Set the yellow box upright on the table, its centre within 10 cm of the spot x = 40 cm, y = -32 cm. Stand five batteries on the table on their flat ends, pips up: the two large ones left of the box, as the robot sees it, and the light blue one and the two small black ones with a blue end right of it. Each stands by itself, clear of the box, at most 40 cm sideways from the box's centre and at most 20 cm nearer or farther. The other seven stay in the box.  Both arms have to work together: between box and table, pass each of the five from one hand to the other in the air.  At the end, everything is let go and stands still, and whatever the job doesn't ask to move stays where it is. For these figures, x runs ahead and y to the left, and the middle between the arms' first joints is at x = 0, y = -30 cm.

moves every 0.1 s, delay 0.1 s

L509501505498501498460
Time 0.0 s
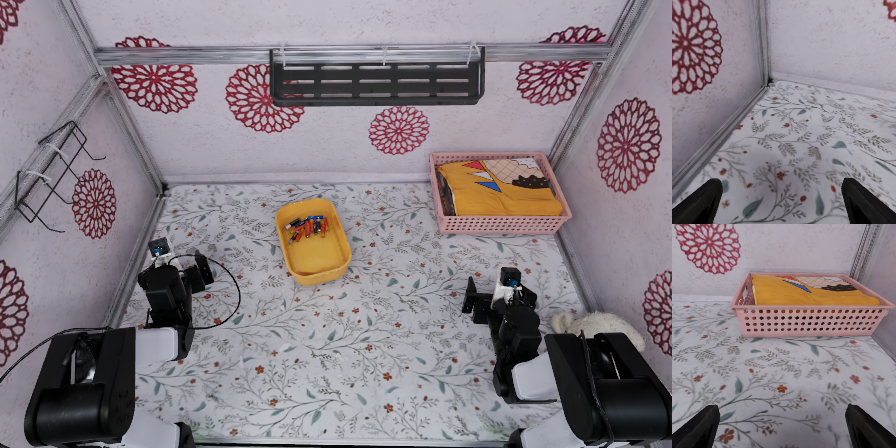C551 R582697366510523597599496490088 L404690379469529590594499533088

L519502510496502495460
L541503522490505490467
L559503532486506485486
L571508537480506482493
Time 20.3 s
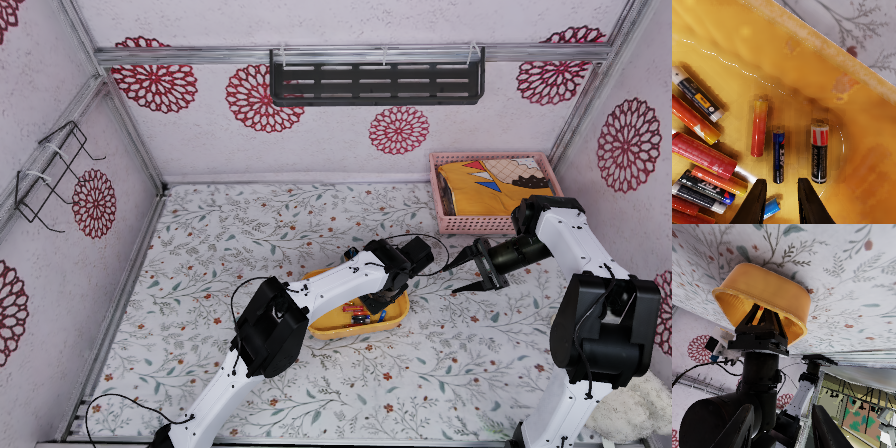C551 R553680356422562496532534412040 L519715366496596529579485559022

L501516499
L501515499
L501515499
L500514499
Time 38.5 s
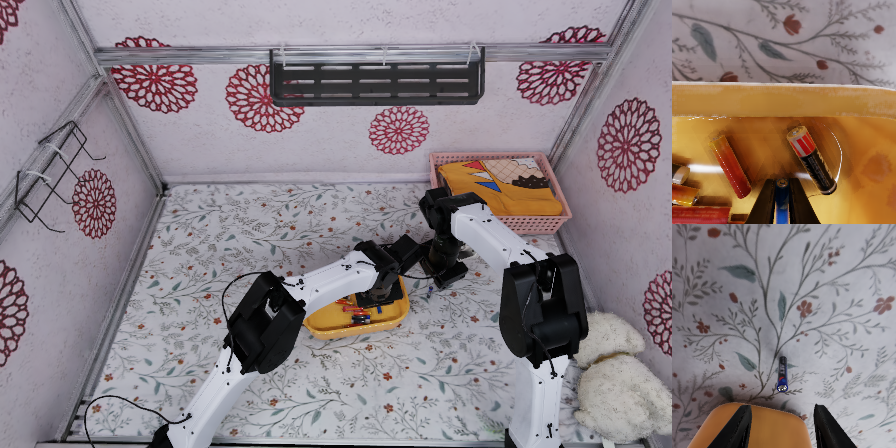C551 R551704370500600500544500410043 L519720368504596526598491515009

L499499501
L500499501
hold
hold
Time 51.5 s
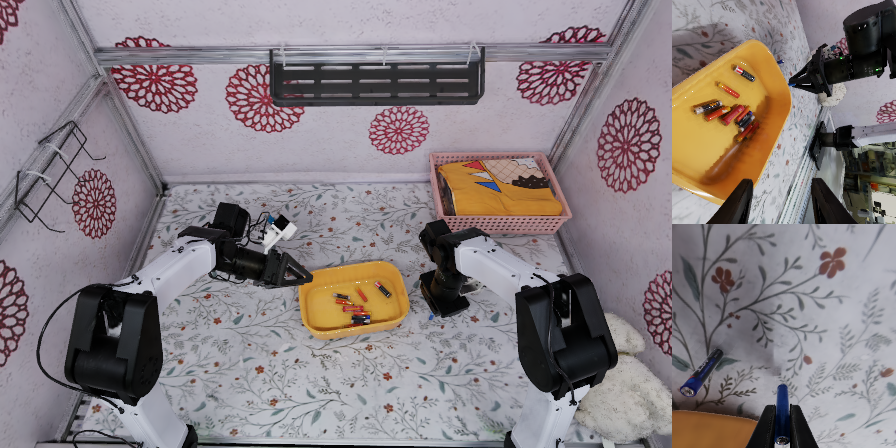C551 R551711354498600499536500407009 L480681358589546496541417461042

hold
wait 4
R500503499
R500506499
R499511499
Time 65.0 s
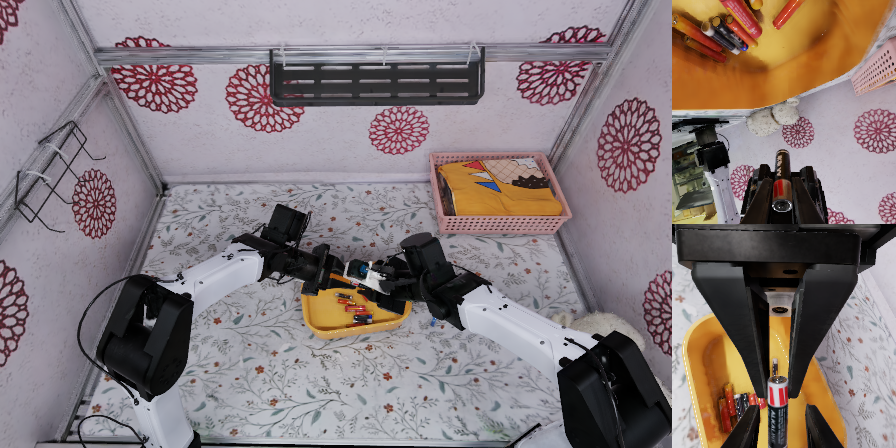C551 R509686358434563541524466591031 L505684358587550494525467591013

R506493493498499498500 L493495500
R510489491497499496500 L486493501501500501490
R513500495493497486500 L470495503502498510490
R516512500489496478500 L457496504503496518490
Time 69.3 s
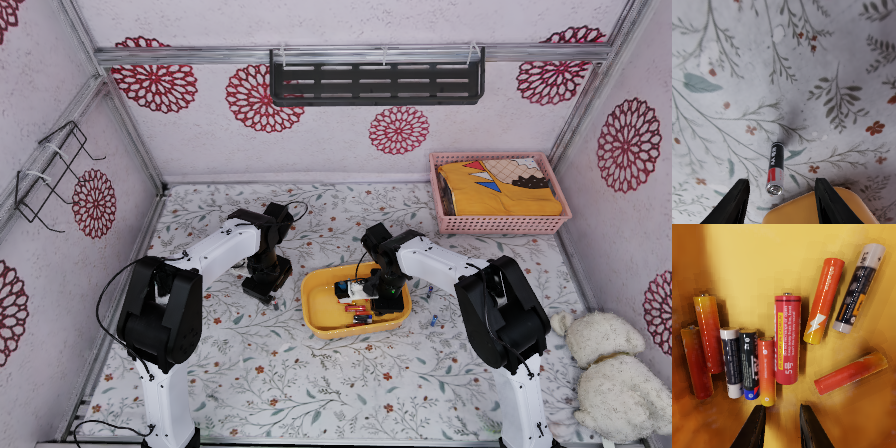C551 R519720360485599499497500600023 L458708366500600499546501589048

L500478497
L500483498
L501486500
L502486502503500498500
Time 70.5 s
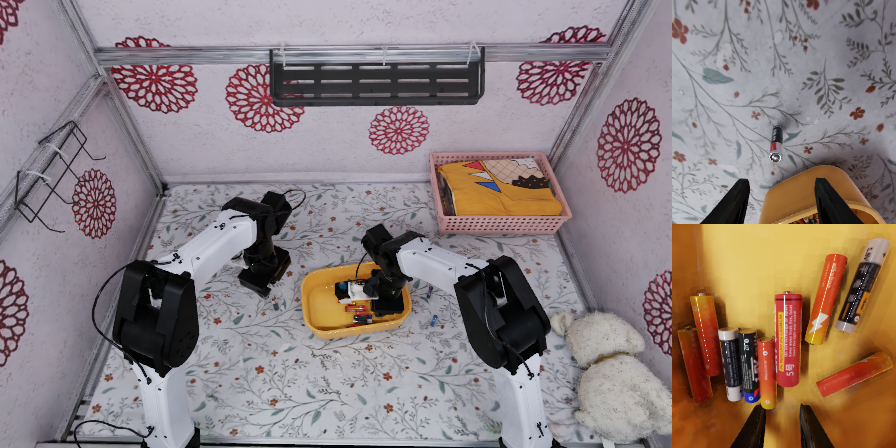C551 R519721360485599499498500600023 L458701365500600500546500589048

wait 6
R499499500
R499499501
R496498501500501500500
R492498501
R487498501
R482498502
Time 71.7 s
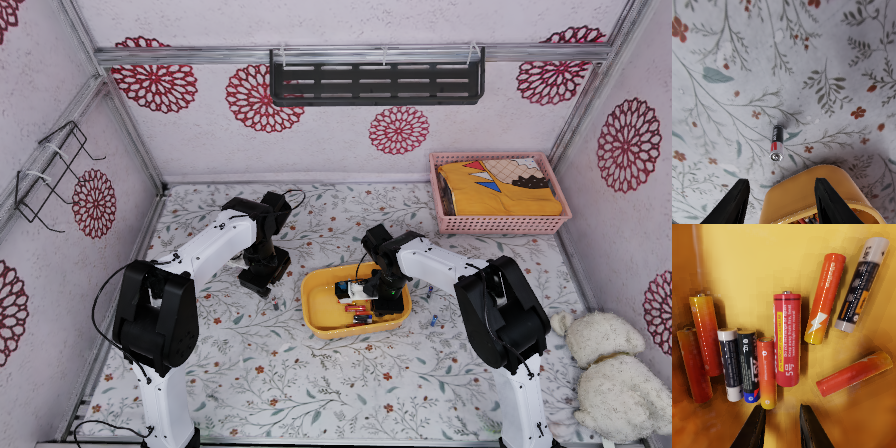C551 R519721360485599499499500600023 L458701365501600499546500589048

R477498502
R477499501
R479500501
R482501501
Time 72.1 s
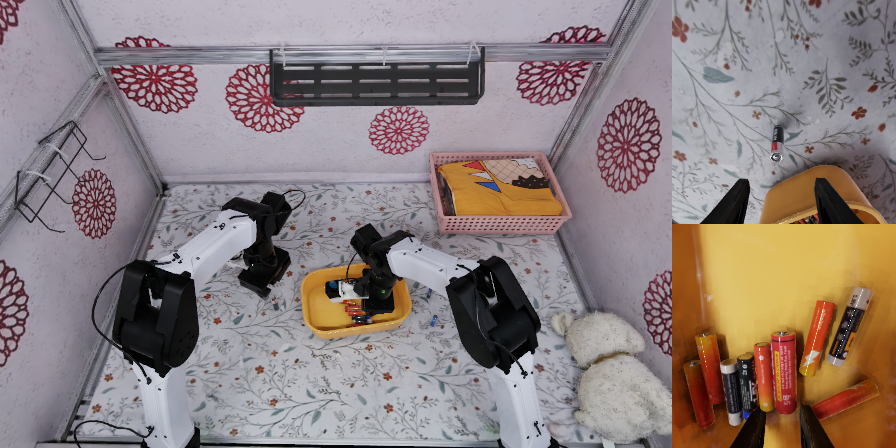C551 R513720361484599500498500600023 L458701365501600499546500589048

R487502501
R491503501
R494502501
R494501501
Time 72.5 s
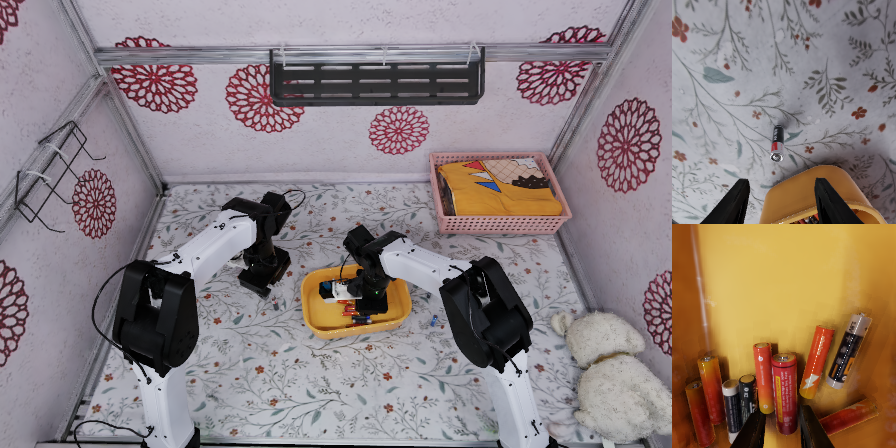C551 R511721360485599500499500600023 L458701365501600499546500589048

R494501502
R494502502
R494501502
R494502501
R495501501
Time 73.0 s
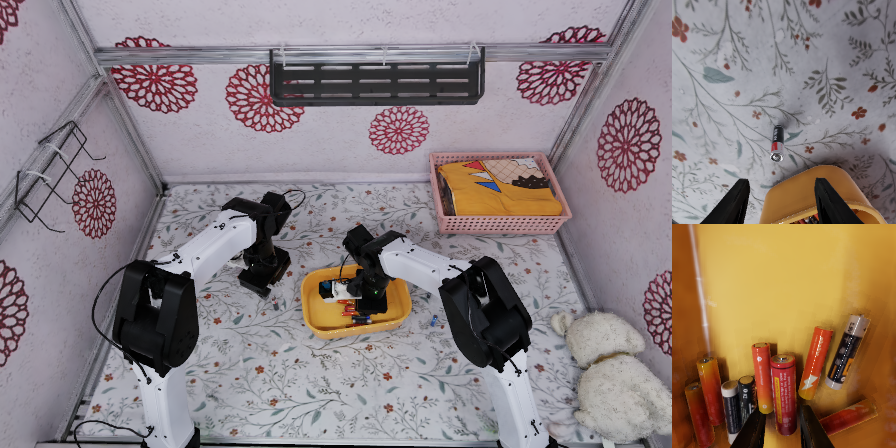C551 R510721361485599500499500600023 L458701365501600499546500589048

R497501501
R498501501
R499501500
R499501500
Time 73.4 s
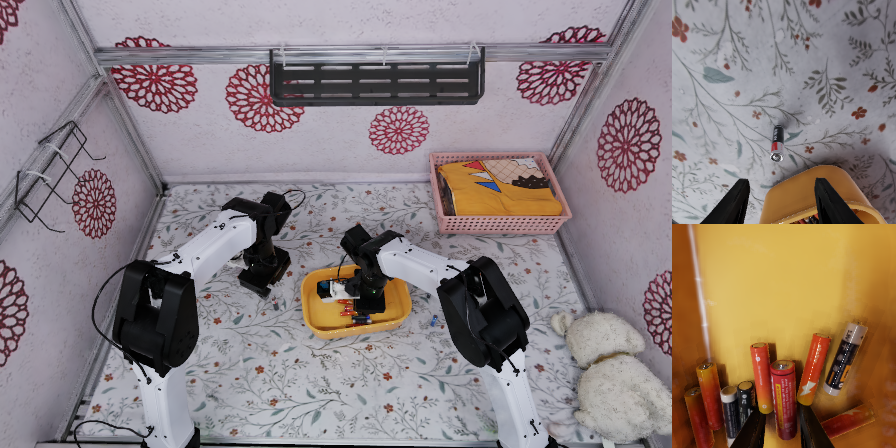C551 R509721361485599500499500600023 L458701365501600499546500589048

hold
R499501500500500501477 L500500500500500500495
R500501500500500501477 L500500500500500500495
R500501501500500500486
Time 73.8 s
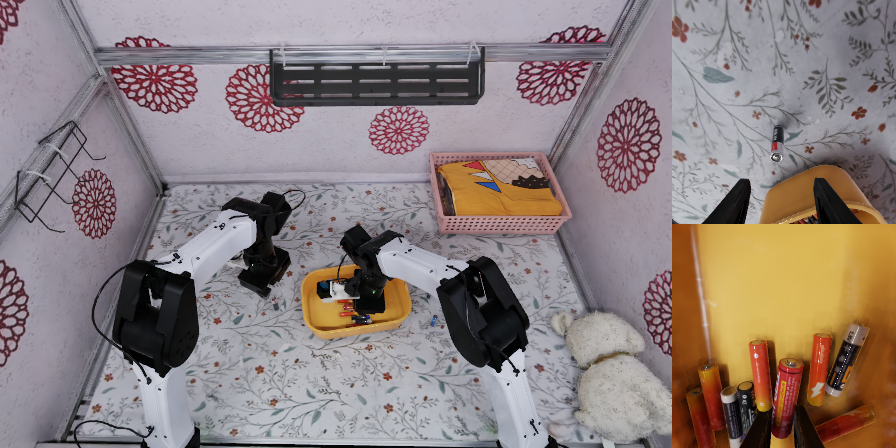C551 R509721361485599499499500600014 L458701365501600499546500589045

R500501502500500500487
R499494503501500501487
R499488504502500502487
R498474504504501504490 L507495499501498495500
R498460505505501506490 L514490498501497489500
R497446504509503514490 L531477496502493475500
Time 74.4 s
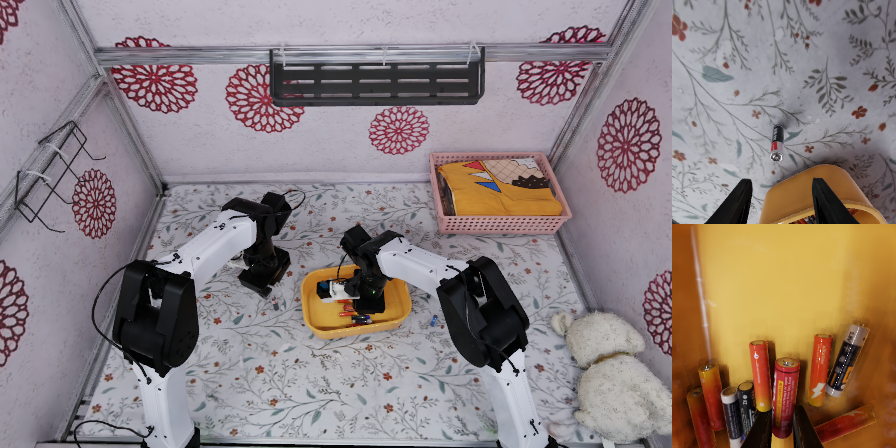C551 R509721361485599499499500600013 L458701365502600499546500589044

R497432503512505522490 L546462496504490464500
R497426499516507532490 L559447495504489454500
R498428500519509539490 L568440495503490448500
R495436502519507541490 L572441495500494446500
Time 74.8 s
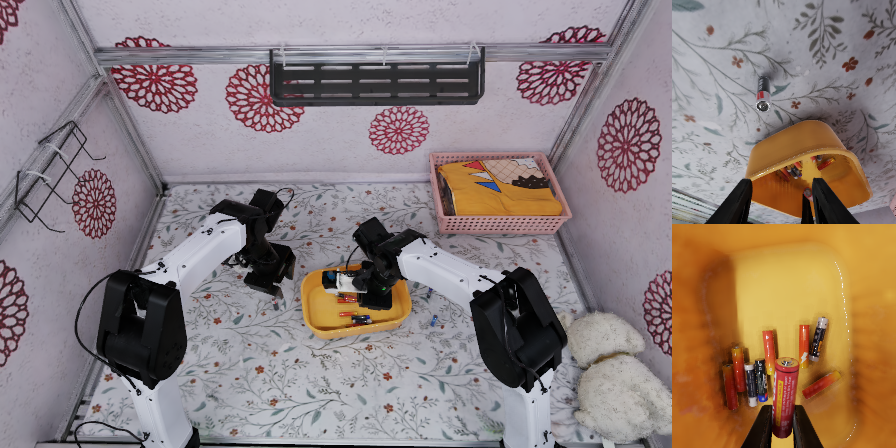C551 R511705358464593513507489599013 L471692362538593502535484592044

R489439505520505540490 L572444494497497446500
R486447509517502532490 L567456496497500455500
R486455509514501525490 L561465498498501464500
R489464509511500517490 L553477500501502475500
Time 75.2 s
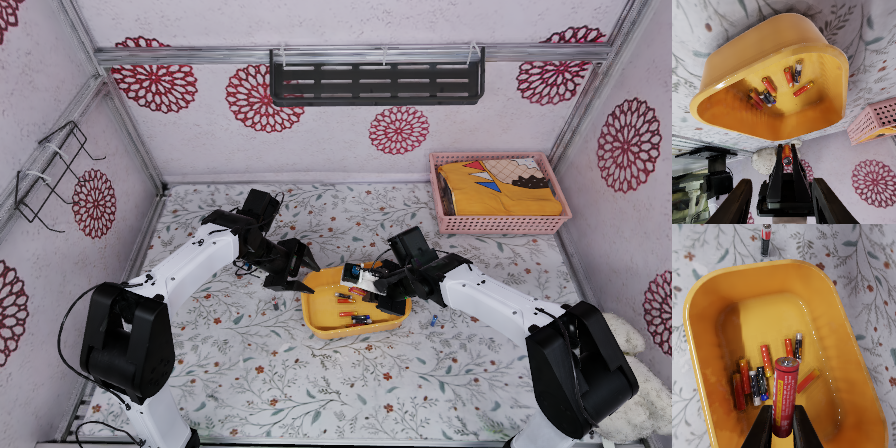C551 R510696358443578526516480597013 L486685360569572500523478595044

R494473506508500511490 L546487501502502483500
R497477504506500508490 L536493502502501489500
R499478503505500506490 L530498503501500493500
R500480502505500505490 L522500503500500495500
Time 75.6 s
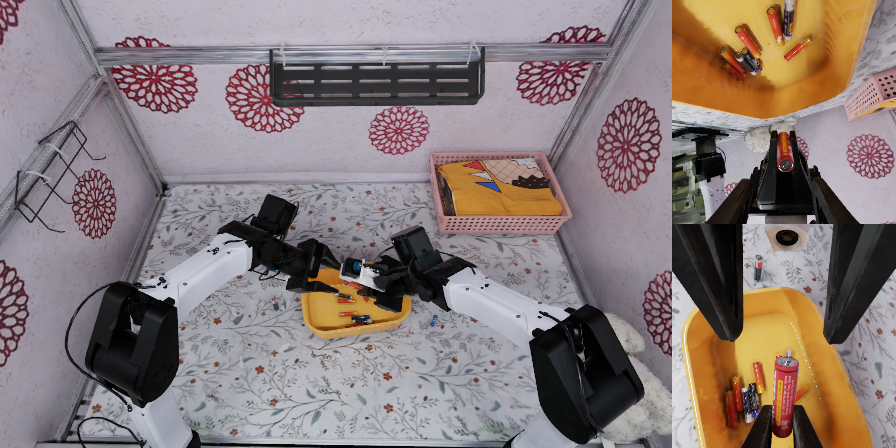C551 R508693359437572529518477596013 L498683360579562500521474594044

R501480502505500505490 L516500502500500496500
R501483501504500504490 L511499501500500496500
R500489501503500503490 L508498501500500497500
R499497500 L508497500
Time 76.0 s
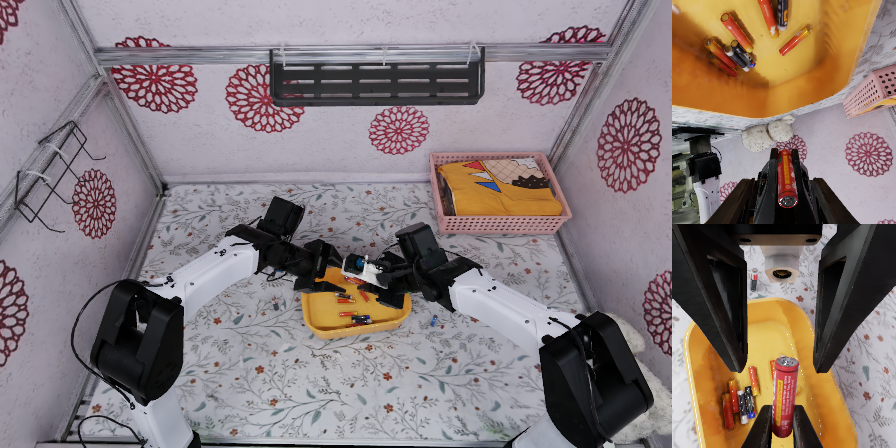C551 R508688360435569532519474595013 L500684360579561500520474594044

L508496500
R500502500 L508496499
L507497499
L505497500
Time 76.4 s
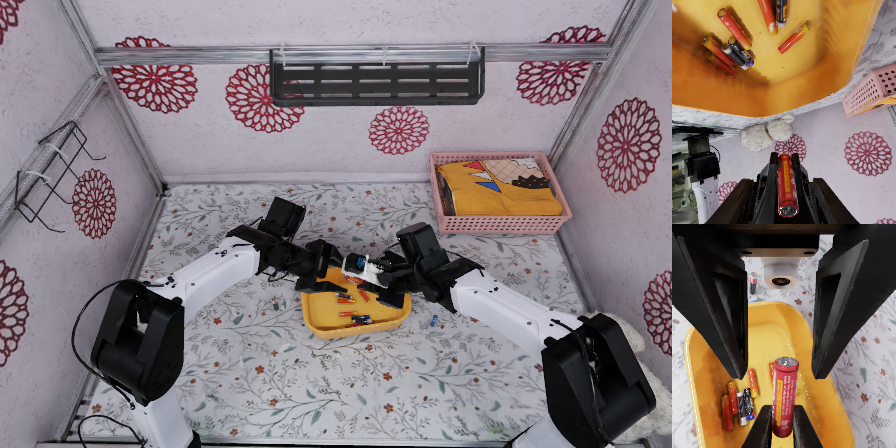C551 R508688360434568532519474595013 L501684360580560500520473594044

L503498500
hold
L501498500
L501498500
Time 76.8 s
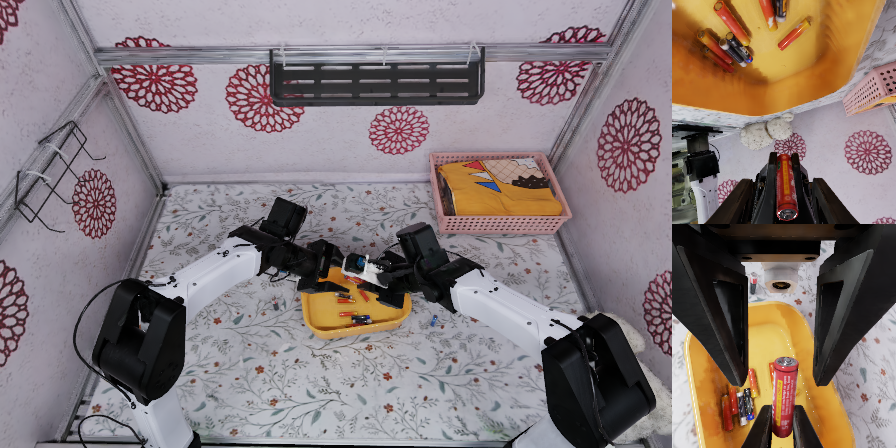C551 R508688360434568532519474595013 L502684360580559500520474594044

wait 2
L501498501
L501497501
L501497502500500500460
L502496502500500500460
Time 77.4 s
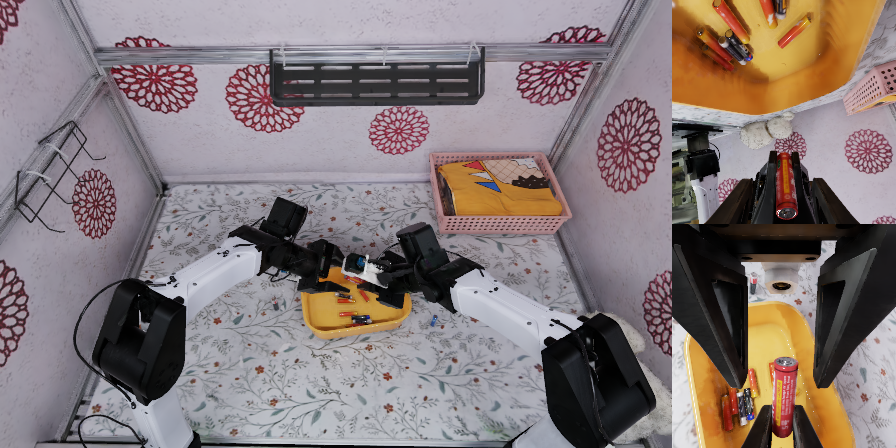C551 R508688360434568532519474595013 L503683360581559500520474594032

L501497501500500500479
L501498501500500500488
L500498500500500500488
L500498500500500500488
R500500500500500500520 L500498500
R500500500500500500520 L500498500
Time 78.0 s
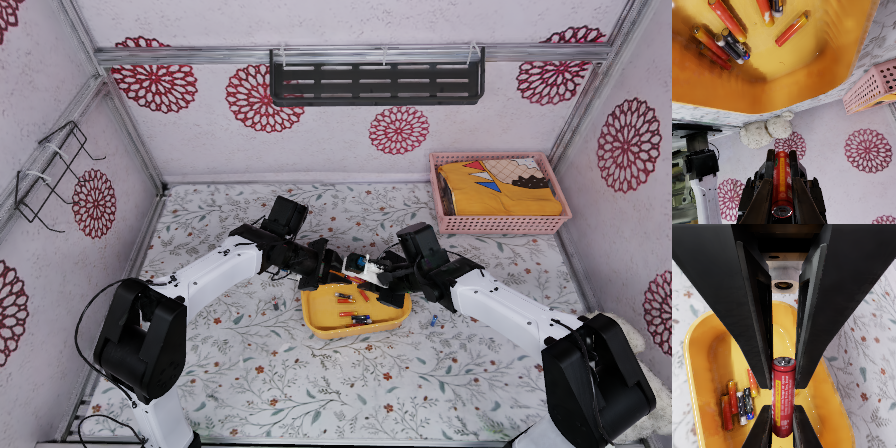C551 R508688360434568532519474595015 L503683360581559500520473594013

R500501500500500500516 L500498500
hold
hold
hold
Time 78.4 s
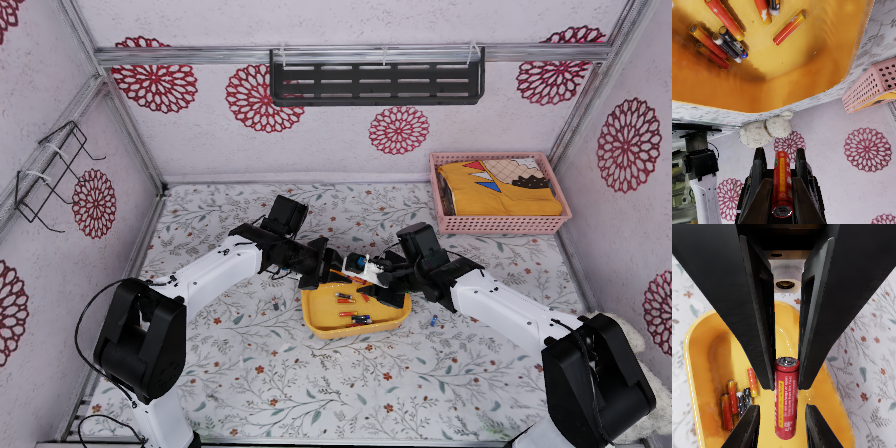C551 R508688360434568532519474595031 L503682361581559500520473594013

R502498499 L500499500
R504496498 L499499500
R509490495497501500500 L493496500
R515483492495503501500 L486494499500500502490
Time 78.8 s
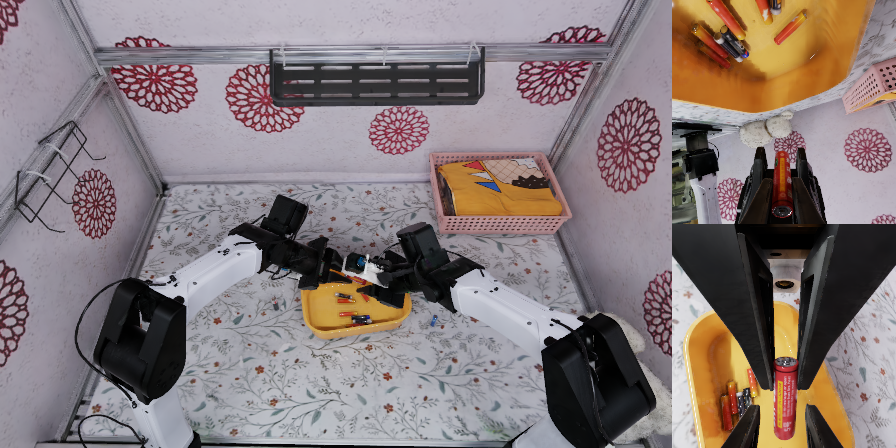C551 R508688360434568532519474595031 L503682360581559499520473594013

R521480491486509504500 L469497495500498510490
R523476492479515507500 L453500491501496519490
R523480493469521510508 L435510485502495533490
R524487492462525511508 L424518479503495543490
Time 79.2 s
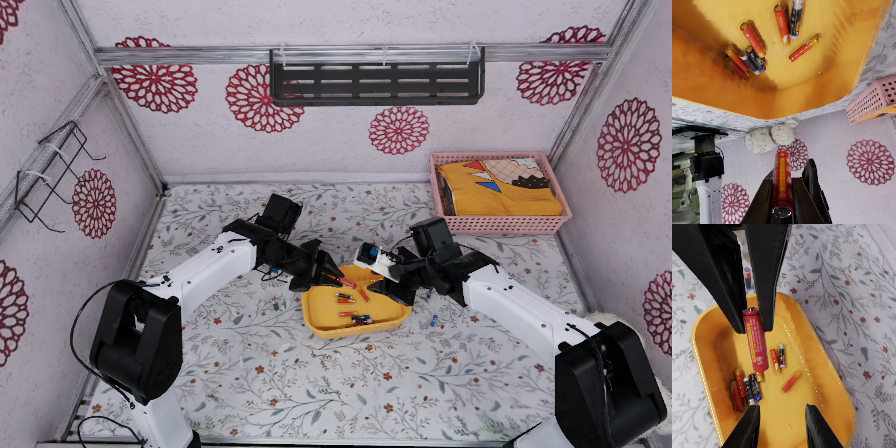C551 R515685360436570531531487594033 L496684359574567499521479596013

R524493490457528512505 L417526475502499551490
R523497489454529512500 L411533472500501556490
R522501488452530512500 L414539474499504554490
R521502488452531512500 L419540476499506550490
